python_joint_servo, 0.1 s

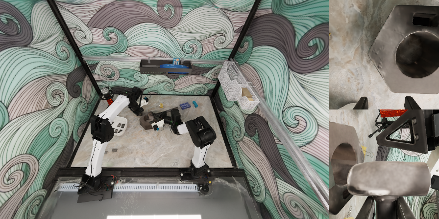R joints 17 104 40 50 -37 -94, 393 -72 147, 56 81 -20, 16 12 98, 20. L joints -29 136 134 -75 5 20, 440 47 129, 15 -18 -97, -77 -64 0, 41. Camera -146 -61 882, 62 -10 -77, -12 -99 3
right.servo_j([0.301, 1.816, 0.695, 0.878, -0.642, -1.649])
right.gripper.move(0.020)
left.servo_j([-0.513, 2.382, 2.333, -1.308, 0.084, 0.354])
left.gripper.move(0.041)

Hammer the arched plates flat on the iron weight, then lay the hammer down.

right.servo_j([0.223, 1.778, 0.657, 0.871, -0.729, -1.673])
right.gripper.move(0.000)
left.servo_j([-0.521, 2.381, 2.332, -1.306, 0.082, 0.345])
